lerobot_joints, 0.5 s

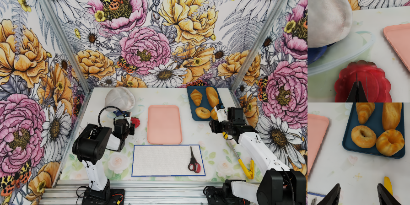R joints -2 72 47 -25 -8 -9, 339 -295 139, 66 11 -75, 17 -99 0, 59. L joints -13 108 31 49 0 0, 418 207 31, 86 -20 -47, -22 -97 0, 2. Camera -131 53 886, 65 0 -76, 0 -100 -1
{"right_j1.pos": -2.3, "right_j2.pos": 71.8, "right_j3.pos": 47.3, "right_j4.pos": -24.8, "right_j5.pos": -7.9, "right_j6.pos": -8.8, "right_grip.pos": 63, "left_j1.pos": -13.0, "left_j2.pos": 108.0, "left_j3.pos": 31.2, "left_j4.pos": 48.9, "left_j5.pos": 0.0, "left_j6.pos": 0.0, "left_grip.pos": 2}

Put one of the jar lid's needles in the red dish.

{"right_j1.pos": -2.3, "right_j2.pos": 71.8, "right_j3.pos": 47.3, "right_j4.pos": -24.8, "right_j5.pos": -7.9, "right_j6.pos": -8.8, "right_grip.pos": 64, "left_j1.pos": -13.1, "left_j2.pos": 108.4, "left_j3.pos": 30.8, "left_j4.pos": 50.0, "left_j5.pos": -1.1, "left_j6.pos": -0.2, "left_grip.pos": 0}
